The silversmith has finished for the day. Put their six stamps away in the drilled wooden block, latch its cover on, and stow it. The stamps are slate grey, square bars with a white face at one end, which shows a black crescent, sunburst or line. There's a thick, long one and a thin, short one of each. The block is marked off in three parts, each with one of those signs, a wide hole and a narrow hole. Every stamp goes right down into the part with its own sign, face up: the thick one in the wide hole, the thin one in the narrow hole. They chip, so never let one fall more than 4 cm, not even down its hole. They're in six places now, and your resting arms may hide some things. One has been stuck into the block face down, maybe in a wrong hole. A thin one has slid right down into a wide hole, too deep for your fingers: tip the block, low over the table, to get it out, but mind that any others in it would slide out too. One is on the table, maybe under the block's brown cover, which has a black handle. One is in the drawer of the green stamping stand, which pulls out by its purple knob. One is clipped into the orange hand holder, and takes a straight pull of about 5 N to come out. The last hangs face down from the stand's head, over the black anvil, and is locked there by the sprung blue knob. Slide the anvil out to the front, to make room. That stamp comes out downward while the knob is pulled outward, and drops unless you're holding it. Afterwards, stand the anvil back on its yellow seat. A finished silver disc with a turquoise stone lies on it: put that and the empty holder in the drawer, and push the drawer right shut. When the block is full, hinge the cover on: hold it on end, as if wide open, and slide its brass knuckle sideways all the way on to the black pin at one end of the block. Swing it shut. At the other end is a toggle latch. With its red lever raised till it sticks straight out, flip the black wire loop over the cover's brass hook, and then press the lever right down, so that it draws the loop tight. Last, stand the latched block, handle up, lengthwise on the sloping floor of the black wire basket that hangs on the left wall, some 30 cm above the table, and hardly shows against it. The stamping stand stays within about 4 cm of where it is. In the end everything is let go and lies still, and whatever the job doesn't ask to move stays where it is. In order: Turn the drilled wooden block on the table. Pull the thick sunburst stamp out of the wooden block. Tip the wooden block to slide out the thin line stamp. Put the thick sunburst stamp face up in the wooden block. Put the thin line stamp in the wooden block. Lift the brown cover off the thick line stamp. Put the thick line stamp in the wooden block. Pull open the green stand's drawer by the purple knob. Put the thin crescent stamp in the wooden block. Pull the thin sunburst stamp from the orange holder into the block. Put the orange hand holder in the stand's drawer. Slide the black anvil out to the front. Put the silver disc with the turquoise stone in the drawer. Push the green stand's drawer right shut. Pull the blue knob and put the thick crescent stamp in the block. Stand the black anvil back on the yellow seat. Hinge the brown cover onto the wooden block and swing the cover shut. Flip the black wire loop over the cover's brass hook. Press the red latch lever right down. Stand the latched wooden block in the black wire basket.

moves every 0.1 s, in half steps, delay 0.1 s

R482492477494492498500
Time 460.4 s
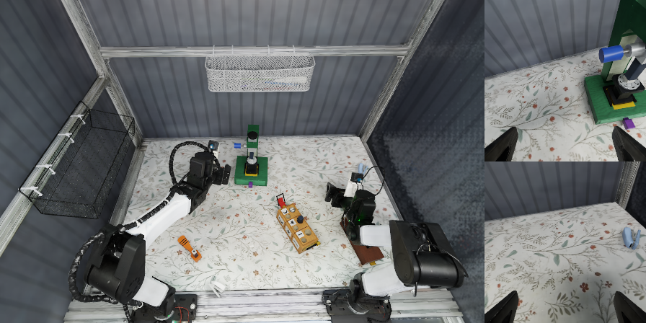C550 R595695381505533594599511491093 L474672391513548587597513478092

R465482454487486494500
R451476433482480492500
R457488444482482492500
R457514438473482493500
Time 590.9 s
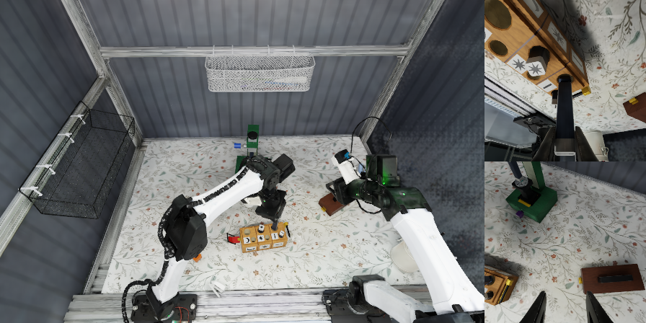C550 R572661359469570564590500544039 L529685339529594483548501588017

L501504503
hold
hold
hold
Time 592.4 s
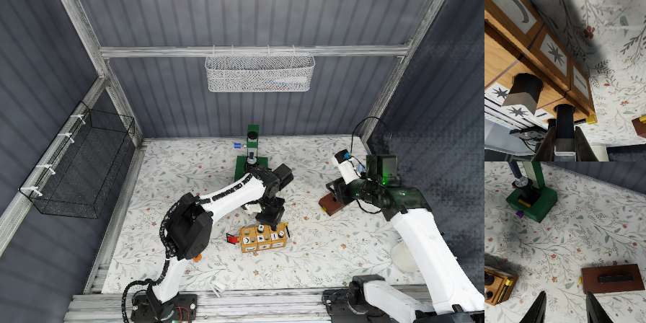C550 R572661359469570564590500544039 L529698339527595482548503588017

L500514500505500493490
L500500500504500495490
L502500501504500495516
L502500501503500497516
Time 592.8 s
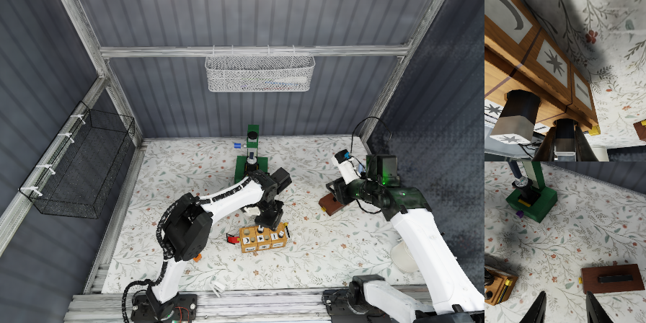C550 R572661359469570564590500544039 L529700339529594483548501588018

L500500500503500497513
hold
L497498497
L499494497
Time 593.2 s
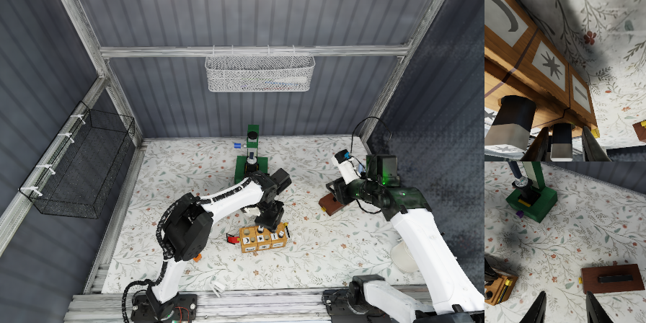C550 R572661359469570564590500544039 L529701339529594484548500588031

L499494497
L499494497
L498464499
L497434501
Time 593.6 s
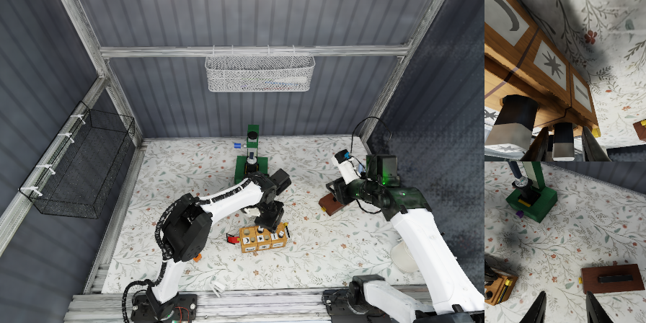C550 R572661359469570564590500544039 L529701339529594484548499588031

L497426501
L470434509512512503500
L438454512520522509500
R474514509500504500500 L425470513522528514500
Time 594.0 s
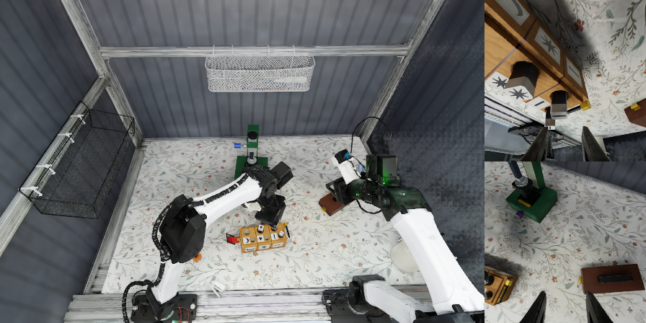C550 R572661359469570564590500544039 L529691340531594488550495586031

R452528516502510501500 L426478516524528515500
R431544523502514501500 L430486520524528515500
R454540520499516502500 L450496515517522512500
R462536527504522502500 L452494516517522512500
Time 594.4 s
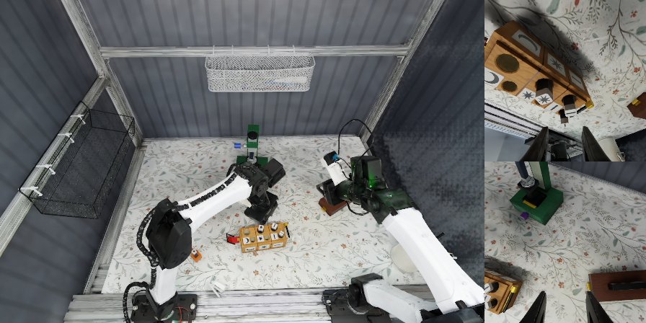C550 R565664359469570564590499544039 L521687340526596495560488579031

R457534534506526502500 L449492517519524512500
R442544534506526502500 L440488518521526511500
R436550533505528504500 L437482520523526512500
R443546536507532503500 L436480522525528513500
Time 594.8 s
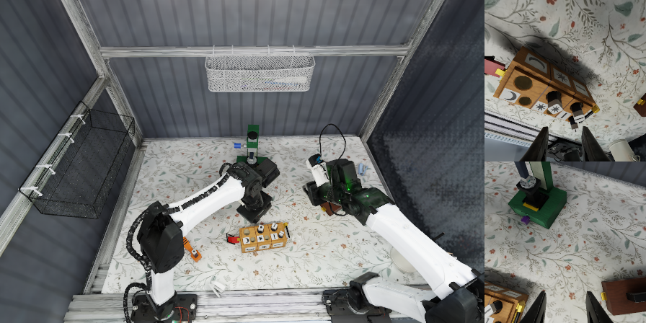C550 R556670362473571565592500539039 L515685341522598500568484571031

R443540536509532504500 L440484524525528513500
R440538537509532504500 L438486521525530513500
R438536537509532504500 L440486524527530514500
R441530535511530505500 L445484526528530512500
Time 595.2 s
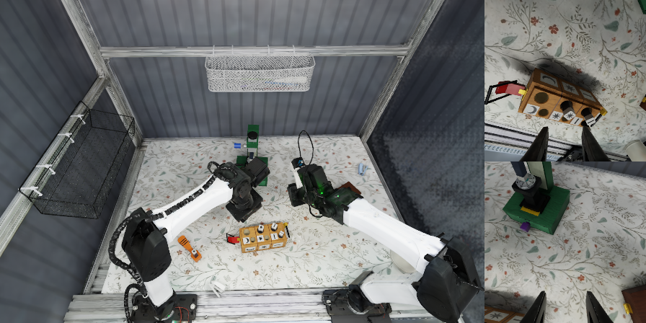C550 R543680367481571568596499528039 L505682343518598510578480559031

R439520539513530506500 L446482529528530512500
R436514542514530508500 L447482532528530512500
R434516541514528508500 L447482532528528512500
R431522538512528507500 L447482532528528512500
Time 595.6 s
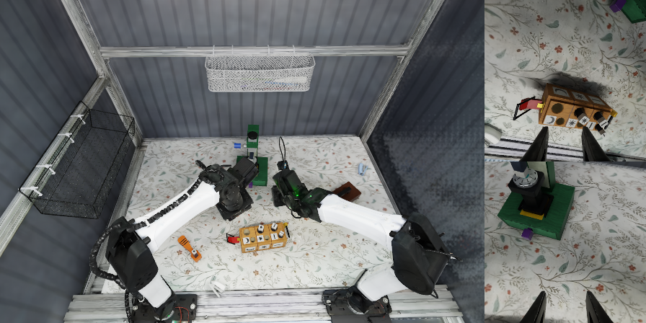C550 R534687371488571570598498519039 L497679344516597517585478547031

R435528535513528506500 L448482530529530513500
R433528534513528506500 L448482530529530513500
R436530531511528505500 L450480531529530513500
R436532531511528505500 L451478533530530511500
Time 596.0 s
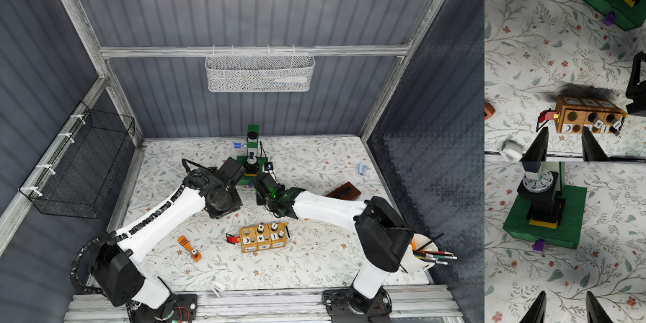C550 R521695376495568573600499508039 L488676345514595528592477531031

R437534529510528502500 L453478534530530511500
R451544538508526501500 L448478534529532513500
R466552544507524499500 L447474536531534514500
R484550541504520495500 L455476533529530513500
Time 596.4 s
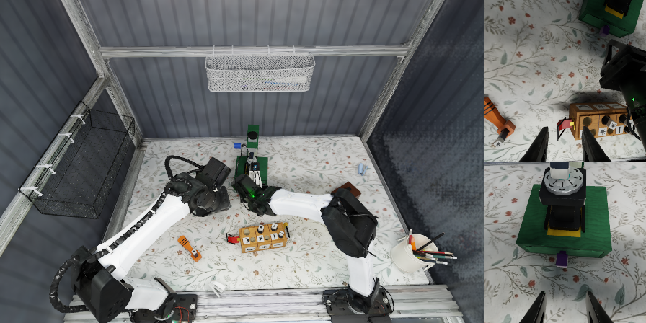C550 R510700382499566575600502499039 L481673347515592536596477518031

R496532524504514495500 L451474533533534514500
R504512511503510497500 L444470534536538513500
R511498505503508497500 L436466538539542515500
R509498504503506497500 L438462538539546515500
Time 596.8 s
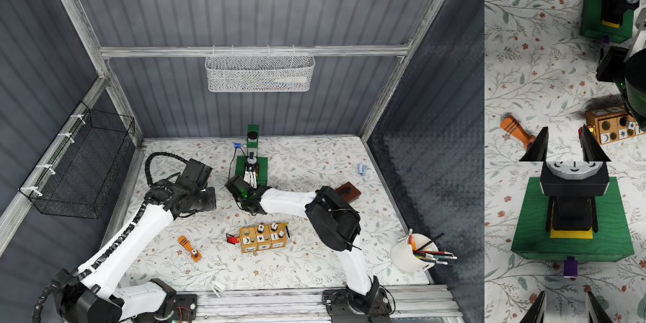C550 R506707386503566575600502494039 L469670349516587547598482500031

R509498504504506495500 L468470534530540511500
R509498504504506495500 L475472533528538510500
R507498503503504497500 L478476530526538509500
R506502501 L473474527527536507500
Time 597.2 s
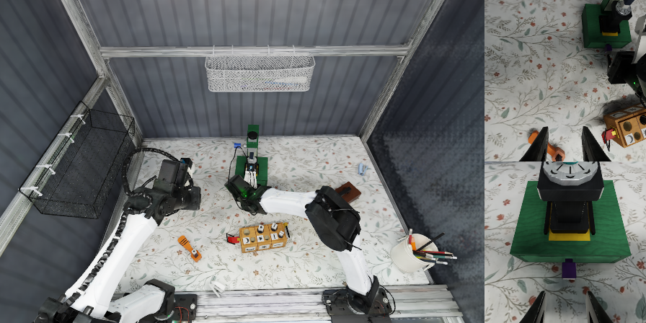C550 R507706386505565576600502492039 L460666352518581555598489484031

R505506498 L483474525524528506500
R503506499 L491476525522528505500
R503506499 L493480525520524504500
R501506498 L490482524518522503500
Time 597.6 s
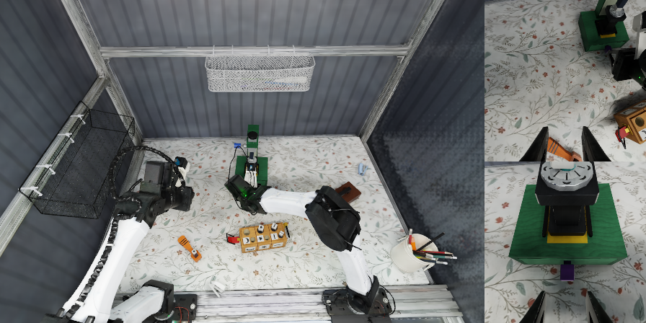C550 R507706387506564577600501491039 L456664353522578559596494473031

R501506498 L488480523519520502500
R501506498 L492478523519520502500
R501506498 L492480523519518502500
R501504498 L492478523519518502500
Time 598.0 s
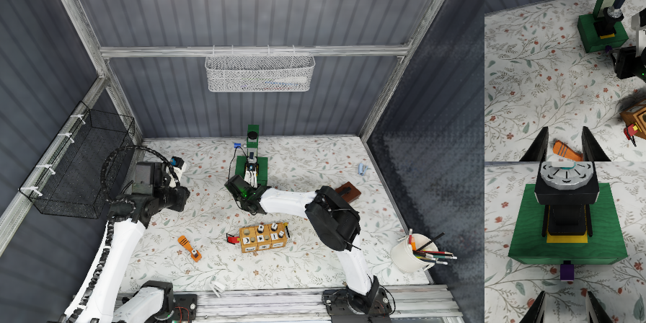C550 R507706387506564577600501491039 L452663353524575561594497467031

R501504498 L495480522517516501500
R501504498 L499482522513512499500
R501504498 L505484519512510498500
R501504498 L505486519509508500500
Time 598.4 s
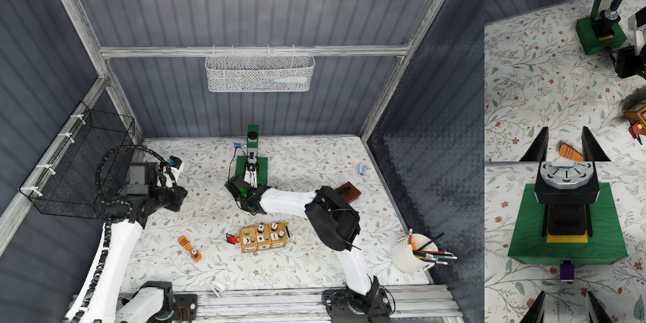C550 R507706387506564577600501491039 L451662354526574563593499463031

L503488519509506500500
L503488519509506500500
L503488519509504500500
L503492514505502498500
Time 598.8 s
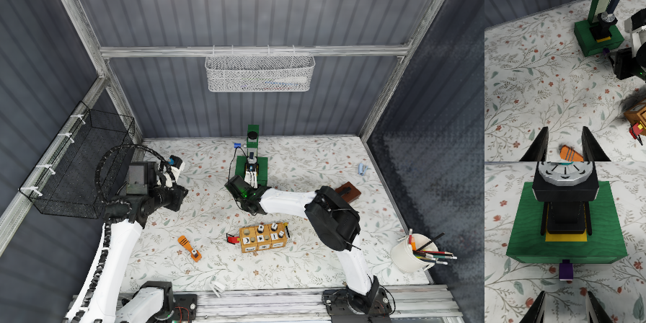C550 R507706386506564576600501491039 L451662354527572563592500461031

L500496509
L500496504
hold
hold
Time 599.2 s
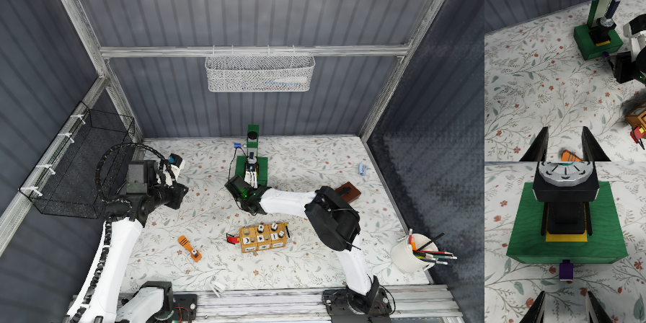C550 R507706387506564577600501491039 L451661356529571565592500460031

hold
R502512512499500497500
R502524520
R501528527
R496520529
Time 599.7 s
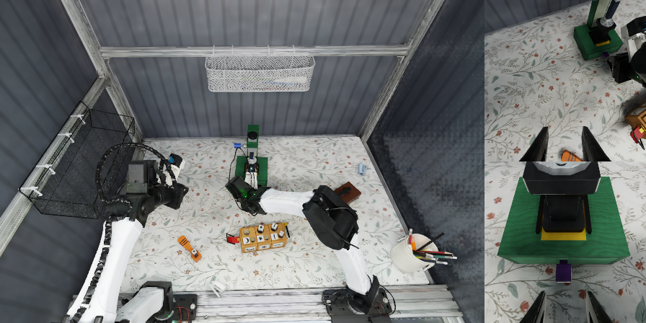C550 R508710388508565576600499491039 L451661356529571565592500460031

R490500524
R483488523507498505500
R483486525507498505500
R484488526505498504500
